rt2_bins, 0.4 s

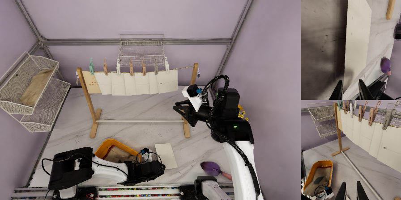R 247 -170 398, 53 79 -31, 83 -56 -1, 16. L 117 -121 34, 36 -61 -71, 19 -69 69, 24. Camera -119 -52 888, 63 -2 -77, -2 -100 1

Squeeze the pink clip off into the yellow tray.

0 128 128 128 128 128 128 219 123 139 163 121 112 119 189
